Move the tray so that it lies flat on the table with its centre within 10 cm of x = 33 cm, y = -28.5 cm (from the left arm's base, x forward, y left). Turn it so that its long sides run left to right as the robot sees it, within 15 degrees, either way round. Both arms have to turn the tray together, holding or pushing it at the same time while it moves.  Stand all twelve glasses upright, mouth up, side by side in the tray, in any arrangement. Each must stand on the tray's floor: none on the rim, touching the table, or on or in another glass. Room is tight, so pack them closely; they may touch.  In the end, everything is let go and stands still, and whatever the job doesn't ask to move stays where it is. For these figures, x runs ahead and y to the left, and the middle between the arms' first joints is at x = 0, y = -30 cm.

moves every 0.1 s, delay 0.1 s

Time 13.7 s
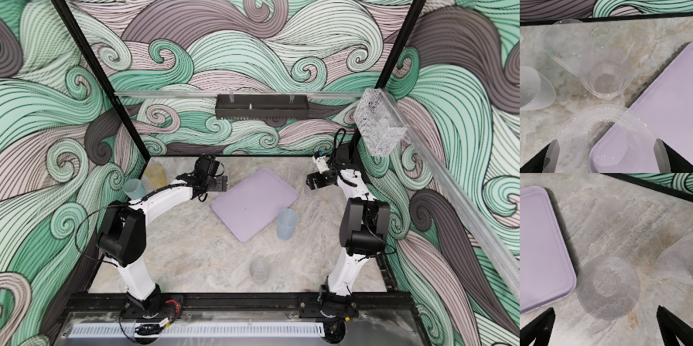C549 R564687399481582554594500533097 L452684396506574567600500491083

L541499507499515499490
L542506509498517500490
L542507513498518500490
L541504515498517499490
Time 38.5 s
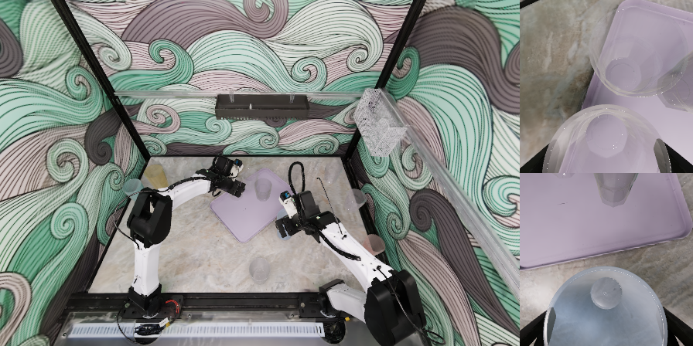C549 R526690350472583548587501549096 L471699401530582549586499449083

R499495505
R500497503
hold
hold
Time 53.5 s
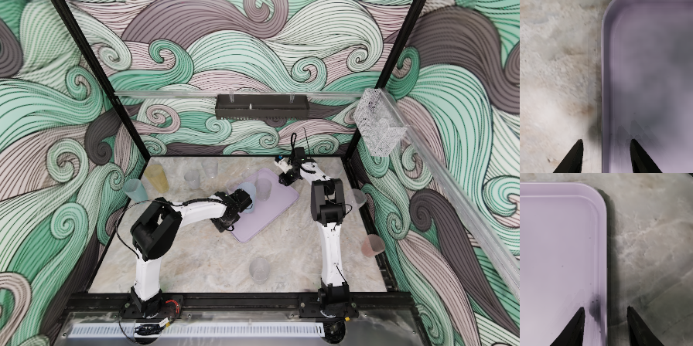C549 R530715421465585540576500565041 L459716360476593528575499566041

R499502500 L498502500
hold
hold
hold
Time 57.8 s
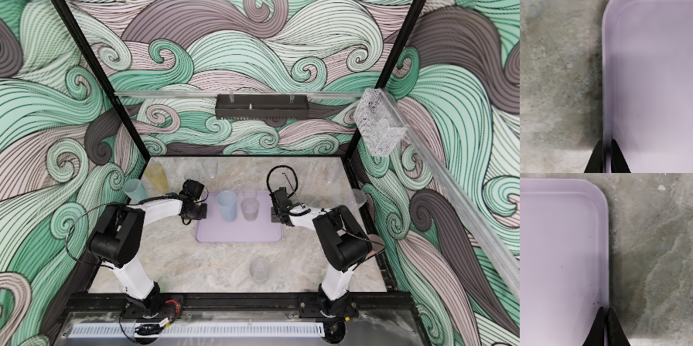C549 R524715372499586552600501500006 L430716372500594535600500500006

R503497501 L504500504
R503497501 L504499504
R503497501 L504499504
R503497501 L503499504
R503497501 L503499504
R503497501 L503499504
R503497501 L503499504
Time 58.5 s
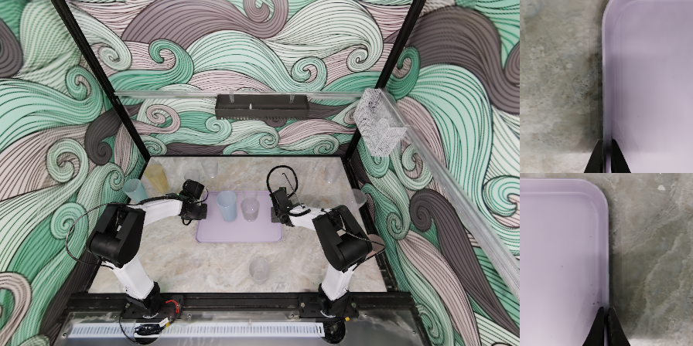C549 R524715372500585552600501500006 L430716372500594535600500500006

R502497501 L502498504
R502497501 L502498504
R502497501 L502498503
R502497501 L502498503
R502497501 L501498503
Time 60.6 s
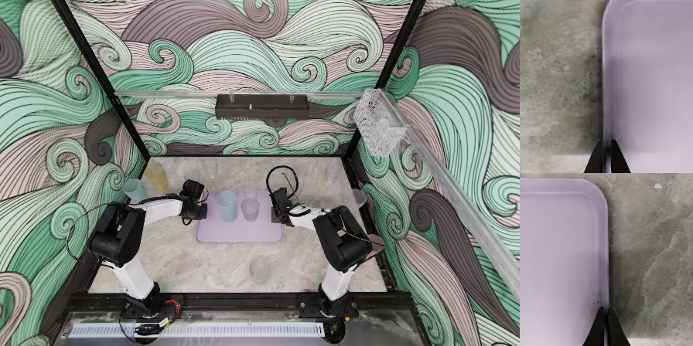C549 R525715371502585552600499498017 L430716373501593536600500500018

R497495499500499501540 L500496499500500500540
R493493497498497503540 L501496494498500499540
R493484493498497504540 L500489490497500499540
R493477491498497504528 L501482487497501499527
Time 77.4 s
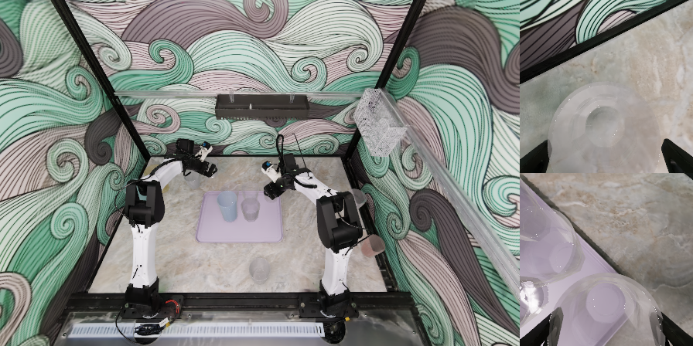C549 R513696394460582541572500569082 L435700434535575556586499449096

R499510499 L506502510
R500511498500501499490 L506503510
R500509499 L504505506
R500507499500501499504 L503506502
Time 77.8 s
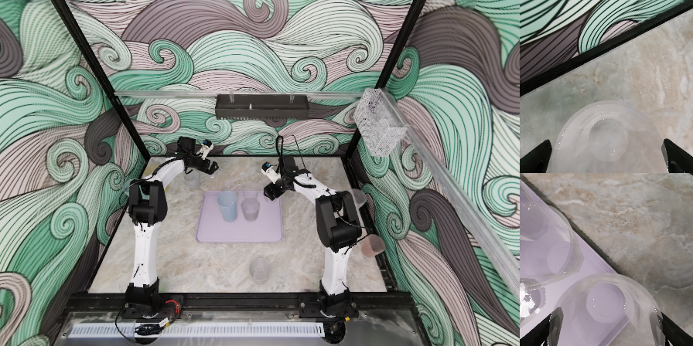C549 R513698394461582541572500569082 L436700437535574558586500449096

R499504500 L502506499
R499503500500500499490 L502505500
R500503499 L502504500
R500504499500500499504 L502504500
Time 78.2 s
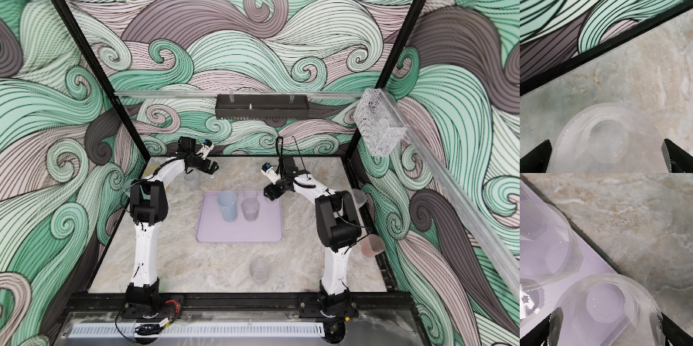C549 R513698394460582541572500569082 L436700437535574557586499449096

R500502499 L502504499
R500502499500500499490 L502503499
hold
R502501500500501499504
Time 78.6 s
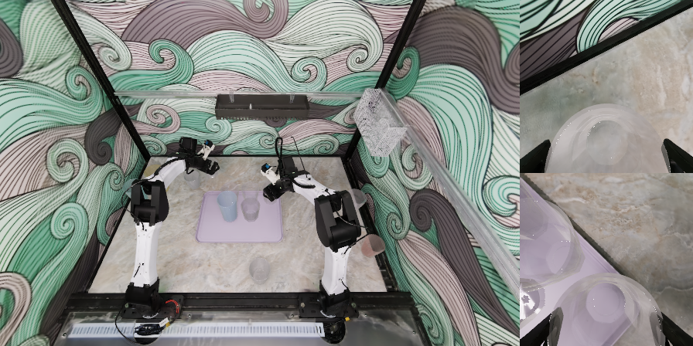C549 R512699394460582541572500570082 L437701437534575557586500449096

R502501500
R502500500500501499490
hold
R500499500500500500504
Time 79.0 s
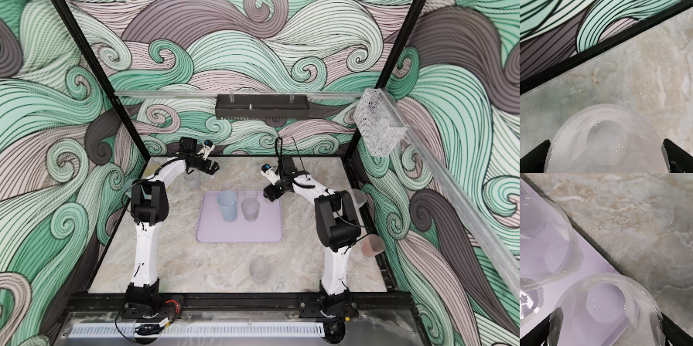C549 R513699394461583541572499569082 L437701437534575557586500449096

hold
R500499500500500500490
R500499500500500500515 L500501500500499500478
R500499500500500500516 L499501500500499500478
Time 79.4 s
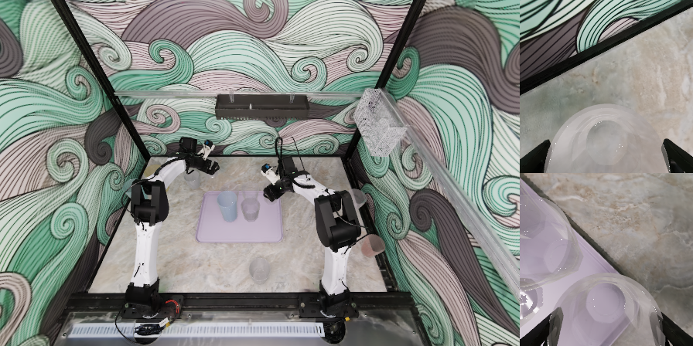C549 R513699394461583541572499569085 L436701437534575557586500449087

R501495499500500500512 L500501500500500500489
R502491498 L500501500500500500493
R504481496 L500499500500500500493
R506472494 L500497500500500500493
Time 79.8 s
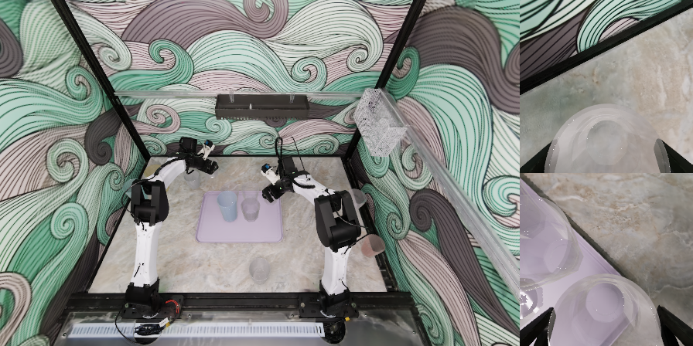C549 R513699393462583540572500569096 L436701437534575557586500449083

R514460488500503500500 L499493500
R520450485502506501500 L500489500
R517456487502505501500 L500489500
R527467483501508501500 L500484499
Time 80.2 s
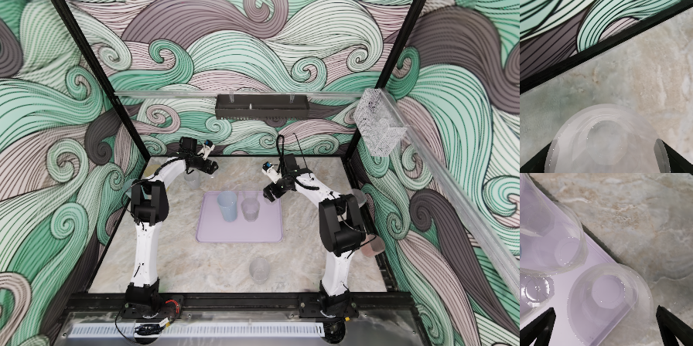C549 R515689390462582543574499568096 L436701437534575556586499449083

R534481478498511499500 L501480500
R540486472497513499500 L501476500
R543488470498515499500 L503472498502502499490
R543489470499516500500 L505469496503503499490
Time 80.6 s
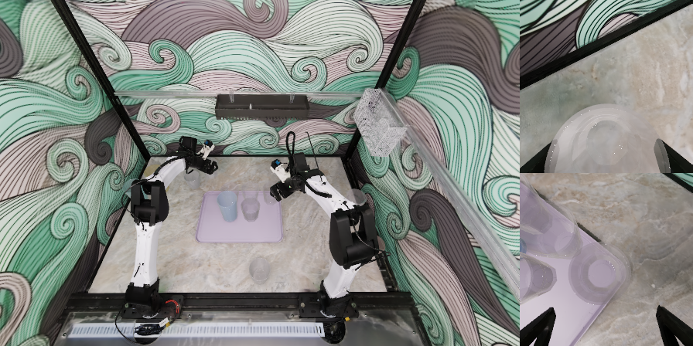C549 R524684384466582546580500560096 L436700436533577555586498450083

R544493470499516499500 L507466493504504499490
R532495479499512499500 L507465495505504499490
R532497479499513499500 L510461491505505499490
R534500477499514500500 L511458487505506499490
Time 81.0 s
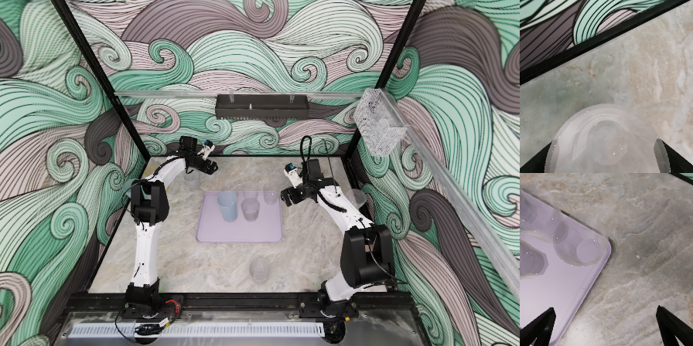C549 R534682377473582550587499548096 L437701434533578553586498449083

R542502472499517500500 L512454484506507499490
R532498481500513500500 L509456489506506498490
R531497482500513500500 L509457488507507498490
R532500480500514499500 L510460485506508497490
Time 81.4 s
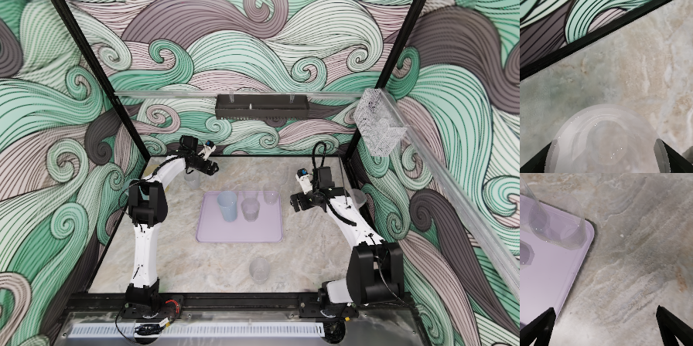C549 R544683371479582554593500536096 L438697431534579552585498447083

R539504474499517499500 L511462481506509498490
R541502472499519499500 L512461480507509497490
R541501472500519500500 L512461480508510497490
R539503473499518500500 L511462482508510497490
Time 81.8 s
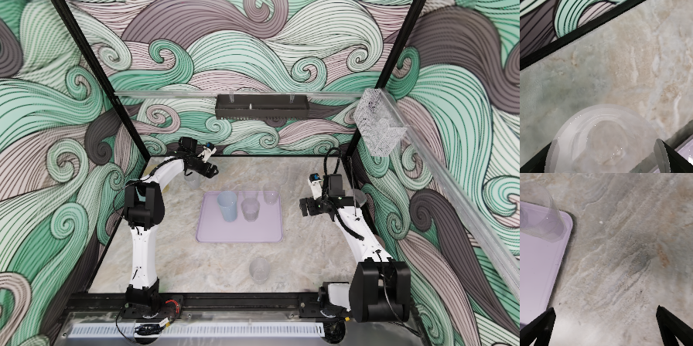C549 R555683363489581557598500519096 L439697424536580547582497443083

R539505471498518500500 L510462484509510497490
R539506471498518500500 L509464483509510497490
R538507470498517500500 L509466483509510496490
R538507469497517500500 L508466483509510496490
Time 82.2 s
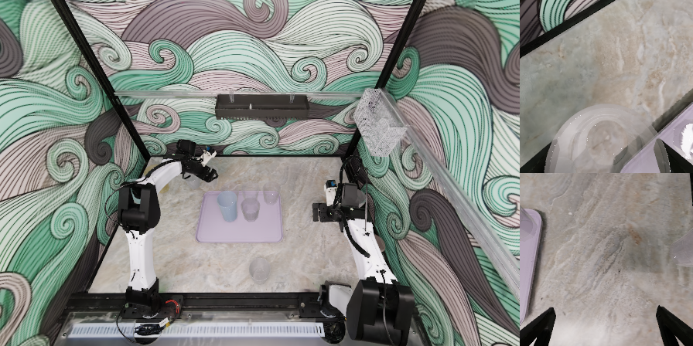C549 R568684356500581559600500500096 L440696417539580545578496438083

R537507469497517500500 L508467484509510496490
R537507469497517500500 L506468484509510496490
R536508468497516500500 L506468484509510496490
R536508468498515500500 L505469484509509496490
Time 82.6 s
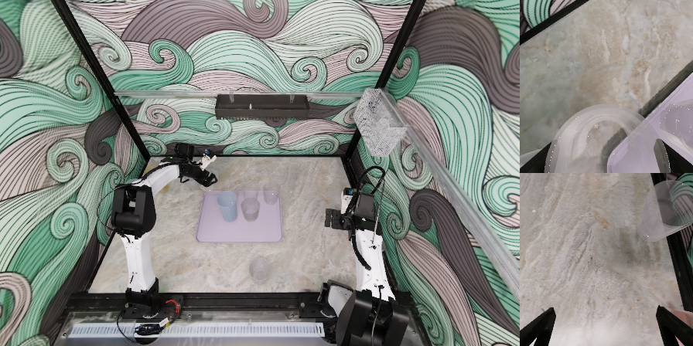C549 R580685348511581557598500480096 L441696411542580542574496433083

R535508468498514500500 L505470484509509496490
R522506477498508500500 L505470489509508496490
R520505478498506500500 L505471490509508496490
R522506477498507501500 L505472488509508496490
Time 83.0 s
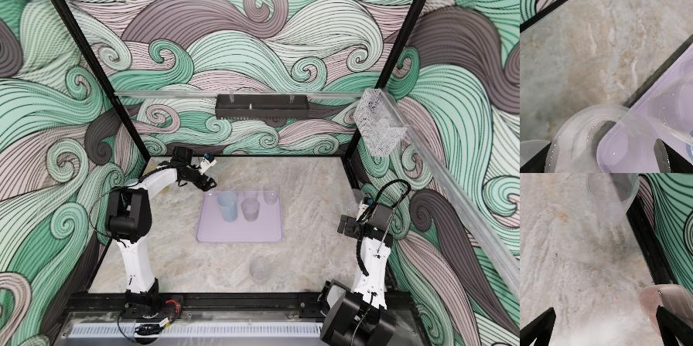C549 R591687340521581554594499465096 L441695406545580541571496430083

R528507472499509501500 L504474485508507496490
R519506478499506501500 L504473489508506496490
R514505482499502501500 L504472492508506496490
R512503485500501501500 L504473493509506496490
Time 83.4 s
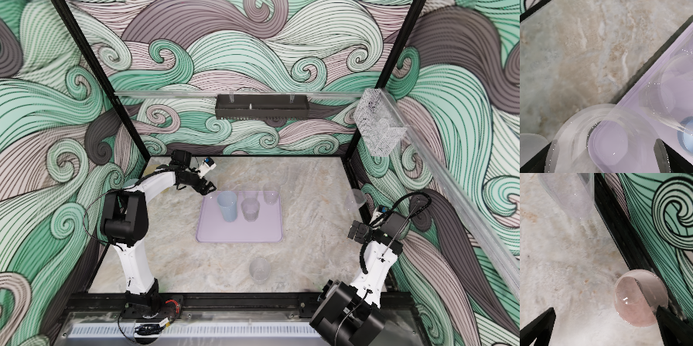C549 R600688333528582550589499454096 L441696401546579539569496427083

R513503485500501501500 L503474492508506496490
R511504487499501501500 L503474492507505496490
R507504491499499501500 L503474495508505496490
R503503495 L503474497508504496490
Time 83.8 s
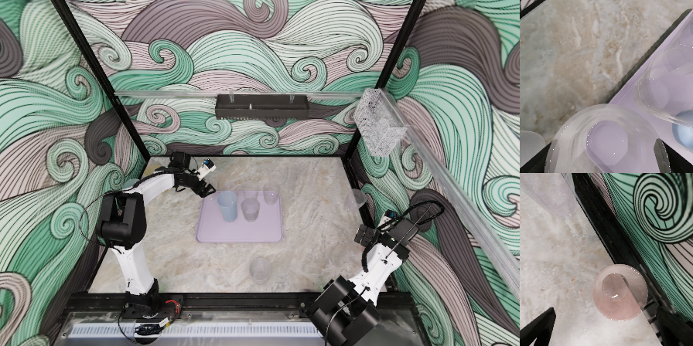C549 R605689329530582549586499449096 L441696399547579539567496426083

R503502495500498501500 L503475498507504496490
R503501496501499501500 L503474499507504496490
R505501495 L503474498507504496490
R505501495501499501500 L502475497507504496490
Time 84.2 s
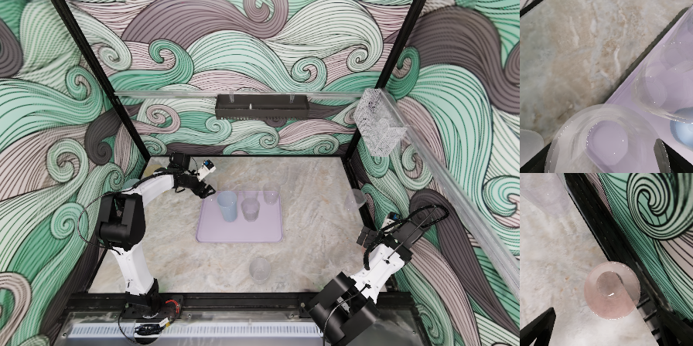C549 R607689327531582548585499448096 L441696398547579539566497425083

R505500496501499501500 L502475496507504496490
R504499497 L502475497507504496490
R502498499 L503475499507504496490
R501498501 L503475500507503496490
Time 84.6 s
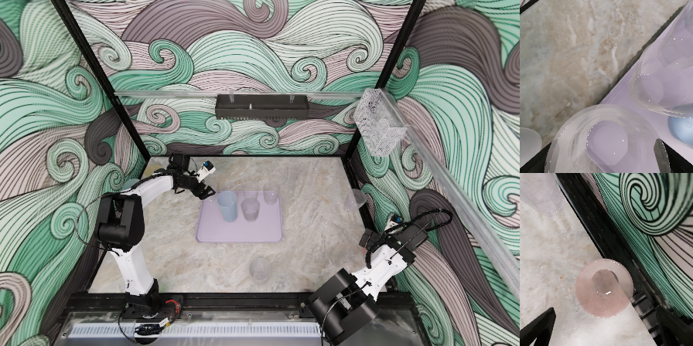C549 R609690325530583547585500447096 L441696397548579538566497425083

R500497502 L503475501507503496490
R500497502 L503475500507503496490
R500497502 L503475501507503496490
R500497502 L502477501506503496490
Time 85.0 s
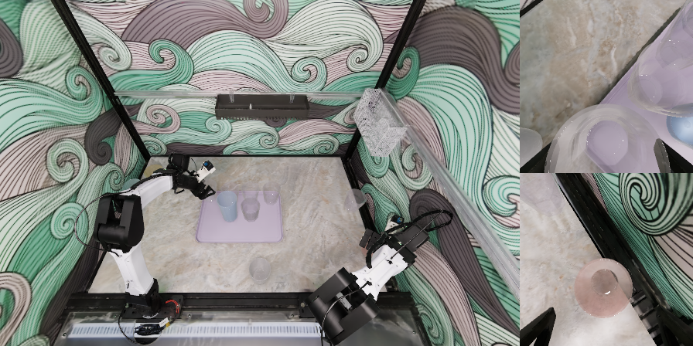C549 R609690325530583548585500447096 L441693396549578540565498424083

R500497501 L502486501504502497490
R500497501 L501495501
R500497501
R501497501
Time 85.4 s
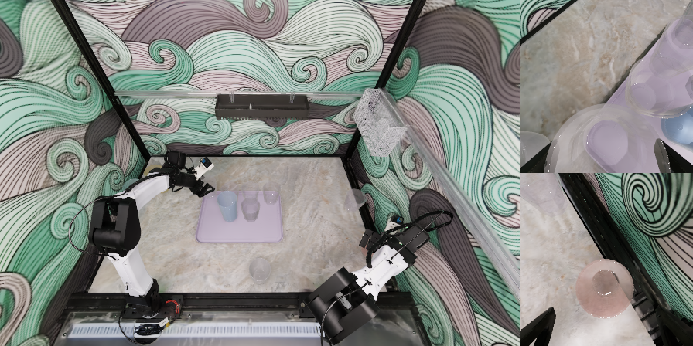C549 R608690325529582549586500449096 L442689397552574542564499423083

R501498500 L500502500
L500502500
L500502501
hold
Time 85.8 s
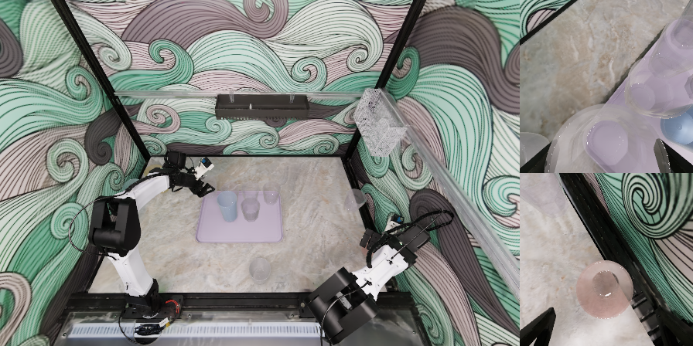C549 R609690326529582549586500449096 L442689397552574542563499423083

L500502500
L500502500
L500502501
L500502500
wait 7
R498510498499501500493 L502505499
R496520496499501500493 L505508497499500501490
R496530499499500500500 L506514496
R497535501 L506518495
R501530505 L505520495
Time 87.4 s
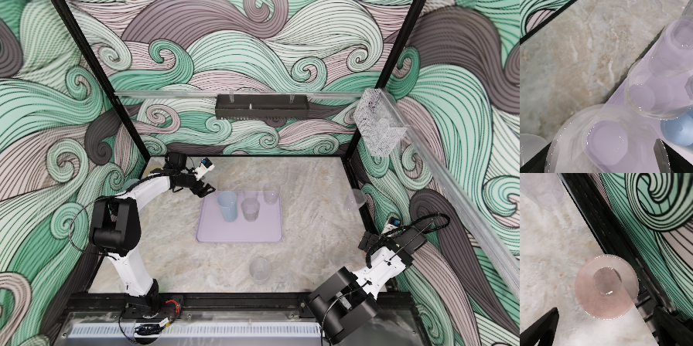C549 R607696325528583548586501449090 L443691396553574541563498422083

R504521505501500497500 L503515498
R506515508501500497500 L501514500
R507510510 L500514501
R507510511 L499515500
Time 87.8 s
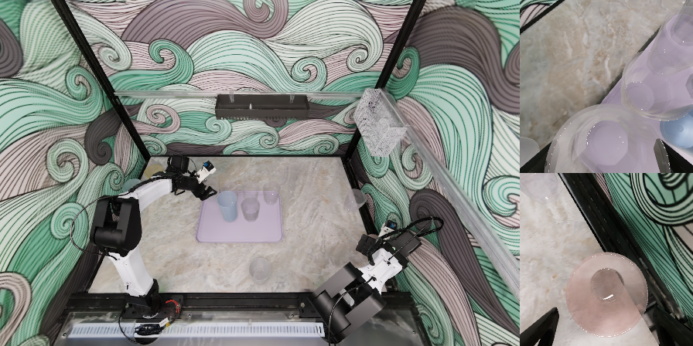C549 R609700327528582549586501450090 L444694396553574542563499423083

R506510509 L499515499
R507508508 L499514499
R506506505 L499511499
R506504505 L498512500
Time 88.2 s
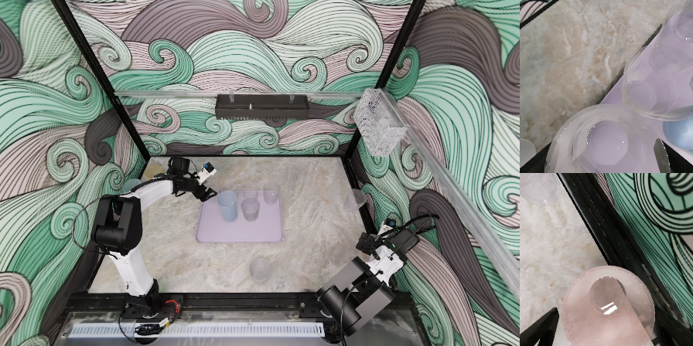C549 R610703329527583549587501450090 L444696396553574542563499423083

R506503506500502498500 L498513500
R506503506 L497513499
R506502505 L497512499
R505500504500502498500 L498509499
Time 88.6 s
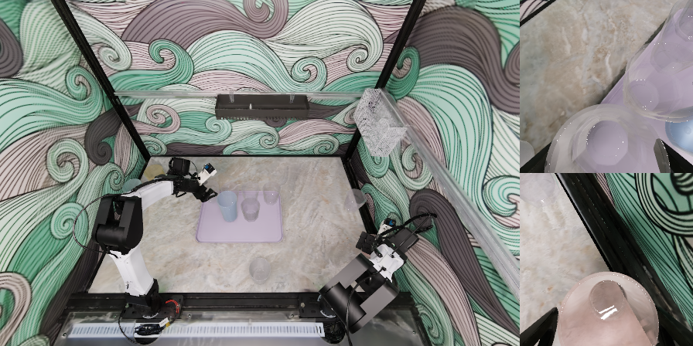C549 R610704330527583549587501450090 L444697396553574541563499423083

R505499504500502497500 L498507499
R504499503500502498500 L498507499
R504499503 L498507499
R504499501 L498507499
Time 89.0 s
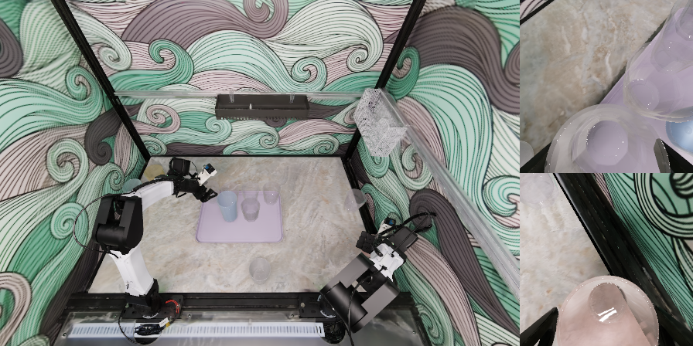C549 R611704330528583549586501449090 L444698396552574542563499423083

R503499501 L498506499
L499503499
hold
hold
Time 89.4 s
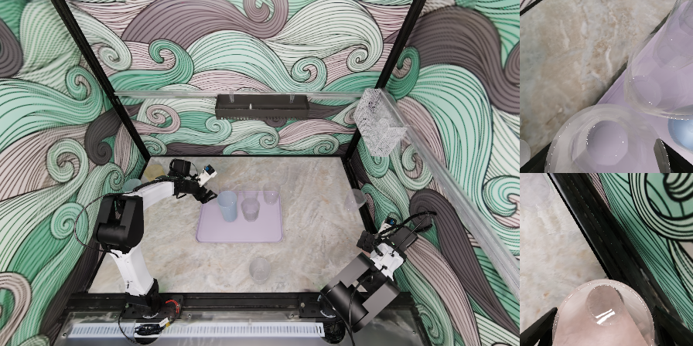C549 R612704331530582548585500448090 L443699395551575541564498423083

hold
R499500500500500500476 L500499500501500500515
R499500500500500500476 L500499500501500500515
R499500500500500500487 L499497499501500500511
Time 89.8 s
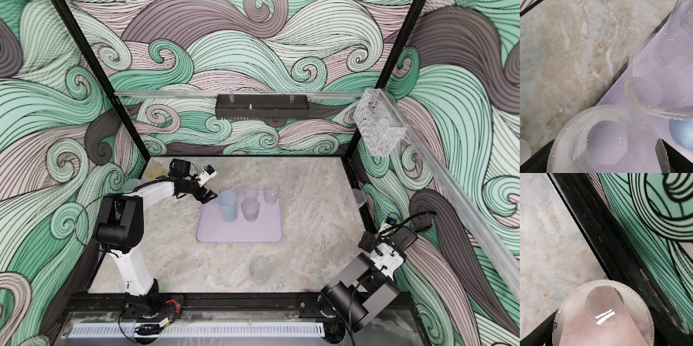C549 R612703331530582548586500448072 L443699396551575542564499423096

R499500500500500500494 L499496498
R499496500500500500494 L498492497
R499491500500500500494 L498488496
R497482501500498500504 L496482495
